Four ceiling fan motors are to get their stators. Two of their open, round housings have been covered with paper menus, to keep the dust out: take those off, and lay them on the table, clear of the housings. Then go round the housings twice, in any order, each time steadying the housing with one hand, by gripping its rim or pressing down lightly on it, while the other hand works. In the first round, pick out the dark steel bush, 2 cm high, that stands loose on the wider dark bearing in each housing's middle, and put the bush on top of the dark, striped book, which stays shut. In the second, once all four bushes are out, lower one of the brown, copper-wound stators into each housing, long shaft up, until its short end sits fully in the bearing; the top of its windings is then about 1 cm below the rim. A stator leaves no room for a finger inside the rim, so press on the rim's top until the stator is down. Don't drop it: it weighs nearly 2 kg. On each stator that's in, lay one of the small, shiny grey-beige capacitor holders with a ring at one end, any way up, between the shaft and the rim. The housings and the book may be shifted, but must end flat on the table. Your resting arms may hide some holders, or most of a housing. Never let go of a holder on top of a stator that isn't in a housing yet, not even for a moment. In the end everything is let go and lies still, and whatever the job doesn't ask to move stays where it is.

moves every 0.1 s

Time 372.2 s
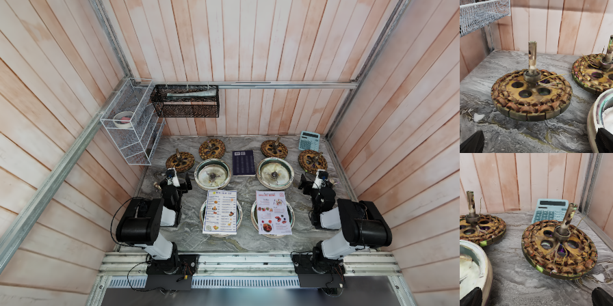C551 R602701376514518597599503485090 L433702378488519597599496513091

R490495491499497495500
R479490482498494491500
R470485473498491486500
R469486470497490484500
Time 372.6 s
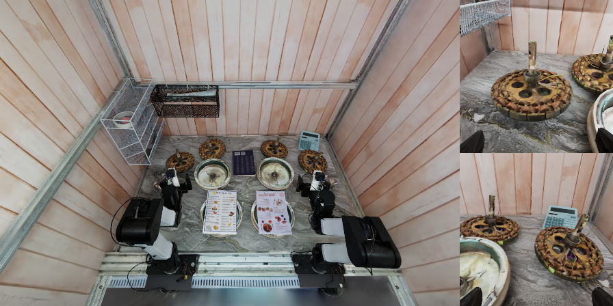C551 R594695371507514599600496493090 L433702378488519597599496513091

R478498475494493485500
R479506474491494484500
R477511473489494483500
R477510473490495483500
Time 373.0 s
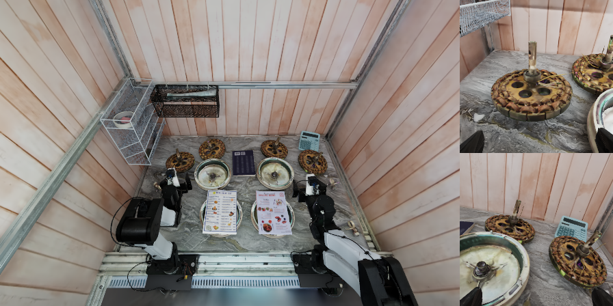C551 R584689363498512599598483504090 L433702378488519597599496513091

R478511472491495482500
R479516471489496481500
R481516472490496481500
R481516472491497480480
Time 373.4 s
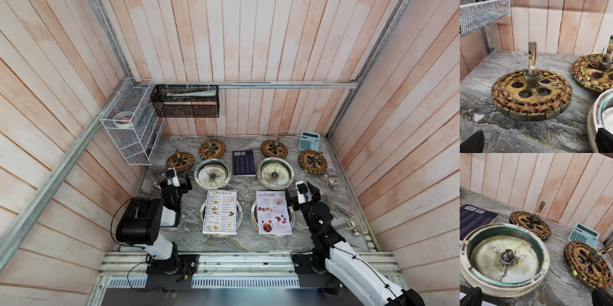C551 R573688353489515598594469516086 L433702378488519597599496513091

R482511472493497479480
R483508474494498480489
R485501475497499480500
R485496475499499481500
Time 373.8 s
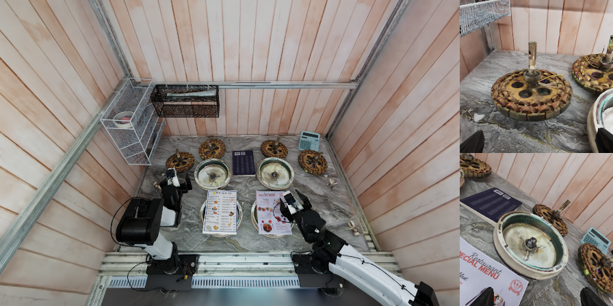C551 R562692344480524595584453529071 L433702378488519597599496513091

R487494477501500482500
R487493477502500483500
R486494478502501482500
R486493479502501484500
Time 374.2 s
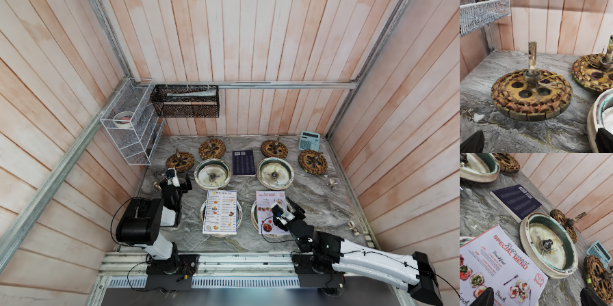C551 R552692334474529592569439538071 L433702378488519597599496513091

R486492479502501485500
R485491478503500486500
R485491479503500488500
R483493479503499488500
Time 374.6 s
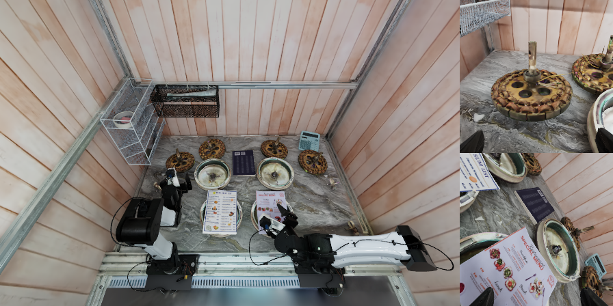C551 R543692326472534590553428544071 L433702378488519597599496513091

R482494478502499488500
R483494480502498489500
R482495479503497488500
R482498478503496487500
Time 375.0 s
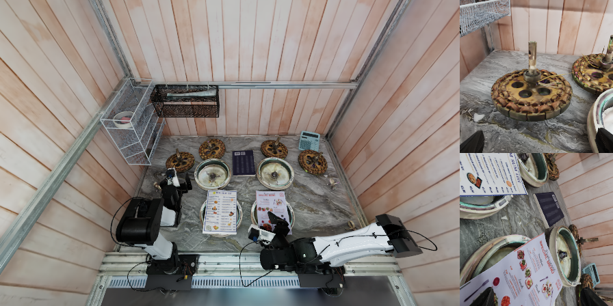C551 R534694317471539587537421548071 L433702378488519597599496513091

R481496479503496488500
R480501479503495487500
R480505479503494486500
R481507481502493487500
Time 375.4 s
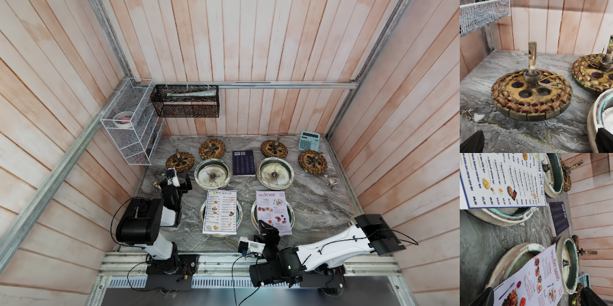C551 R526697309470543585521416549071 L433702378488519597599496513091

R480511480501492486500
R478514479501492485500
R479514480501492485500
R478518480501491483500
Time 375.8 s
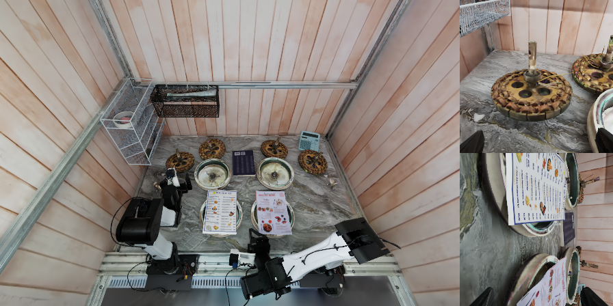C551 R519703303470547583505414551071 L433702378488519597599496513091

R477520481501490483500
R480516484501491486500
R479519487502491486500
R477520490502491486500
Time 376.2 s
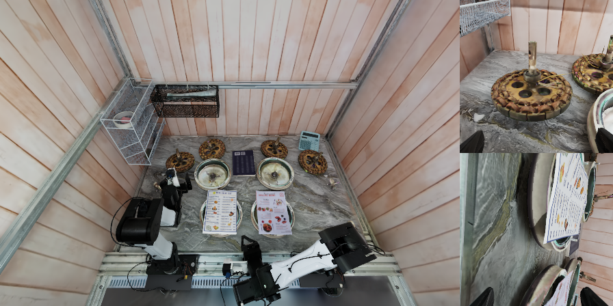C551 R513709299470551581490414551071 L433702378488519597599496513091

R477516504502493489500
R480510517501495494500
R487501519501498498500
R491501518501498498500
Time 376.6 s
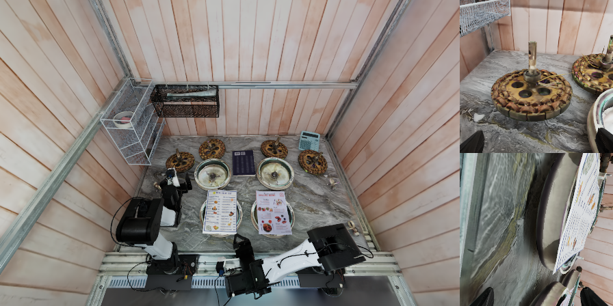C551 R507714302471554579482416550071 L433702378488519597599496513091

R492501516502497498500
R495501511501498498500
R496500513
R496500512
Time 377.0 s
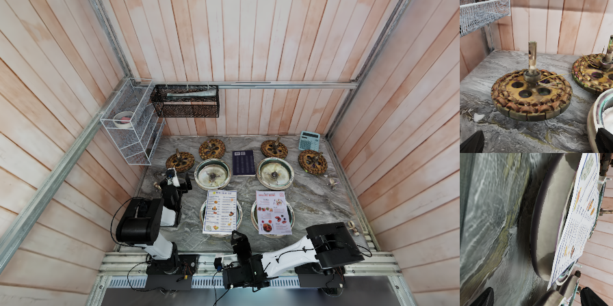C551 R505714306470554579480416550071 L433702378488519597599496513091

R496500512
R499501510
R500501508
R500502508
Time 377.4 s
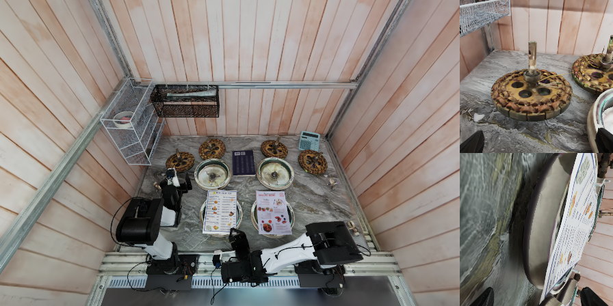C551 R503714308469554578481416550071 L433702378488519597599496513091

R500502510
R499502510
R500503509
R501503506
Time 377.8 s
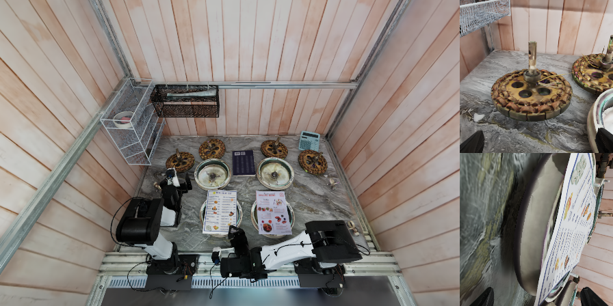C551 R502714311469553579481416550071 L433702378488519597599496513091

R503504504501499497500
R503503502501499497500
R504503502
R504502502
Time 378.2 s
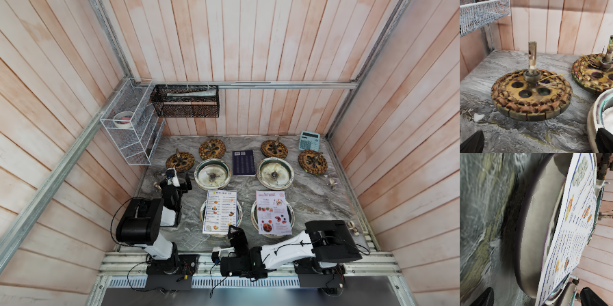C551 R502715311468554578480416550071 L433702378488519597599496513091

R504502502
R503502502
R503501502
R502501501
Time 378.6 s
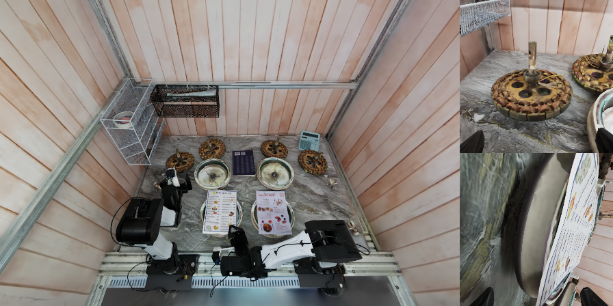C551 R502715312469554578479416549071 L433702378488519597599496513091

R502501501
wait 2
R501500500501501500460 L504499496499500499500
R501500500501501500460 L508499492498501497500
R500489502500501499460 L511498488496501495500
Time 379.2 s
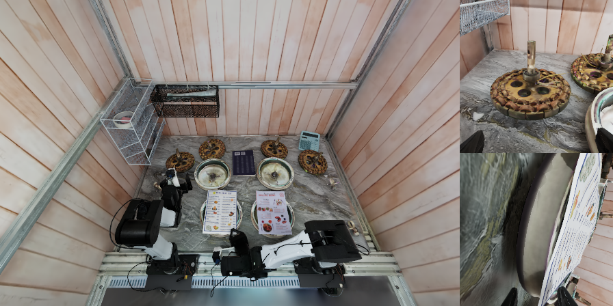C551 R503715312470554578478416549027 L434701377489519597599495513091

R499476503499501500468 L514499485495501494500
R496461505497500500478 L513502485494501494500
R492449506496500502489 L512508484492500494500
R491446506495499502489 L509511485491500494500
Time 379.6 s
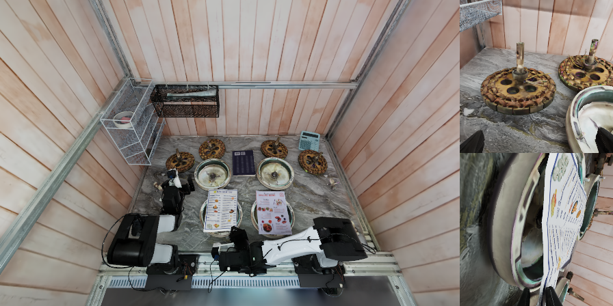C551 R502706314472555578478417550012 L439698374493521597599490510091

R491448506494499500489 L509510485491500495500
R493452506494498498490 L508509485492499495500
R494452507494498497490 L509509485492500495500
R497463504495498498490 L506511488493499496500
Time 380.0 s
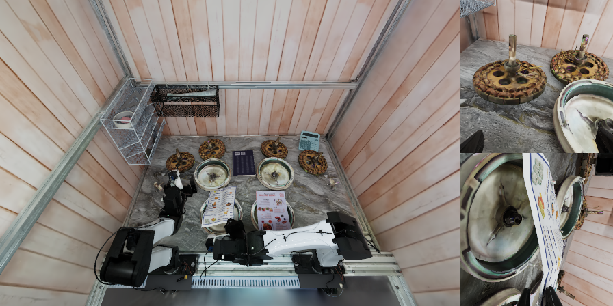C551 R499693317473558577477419554012 L442698371495526597599486509091

R497461504494498498490 L505510488493499496478
R497459504494498498490 L507510487493499496478
R494453506494498500490 L508506486494500496488
R495462504495498500490 L506506489495499497500
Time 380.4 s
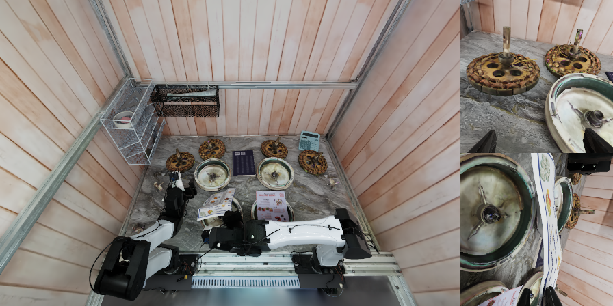C551 R497682320473561575477421557012 L445698368497529596598483508071

R498471502495497498490 L504508490494499498500
R499477500495497497490 L503509490494499498500
R498477499495498498490 L503506491495499498500
R497480499496498499490 L502503493496499498500
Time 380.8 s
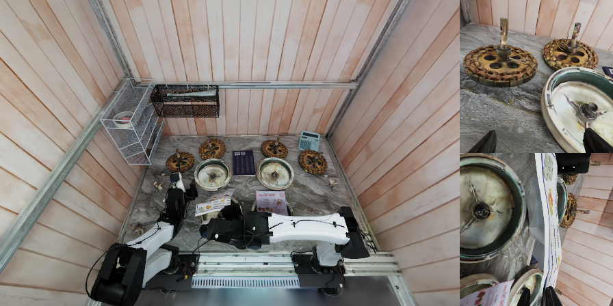C551 R497672321474564572476423559012 L447699366499533595598480508071

R498484498496498499490 L502504494496499498500
R498487499497498499490 L501503495497499499500
R498487499497498500490 L502500496
R497487499497499500490 L502499497499499499500
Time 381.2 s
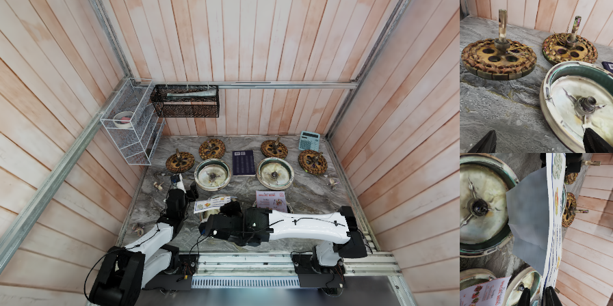C551 R497669322475565571474424560012 L447700364500535594598480508071

R496487499497499501490 L502498497
R496486499497499501490 L501498497
R497490498497499501490 L500497498
R497492498497499502490 L499498499
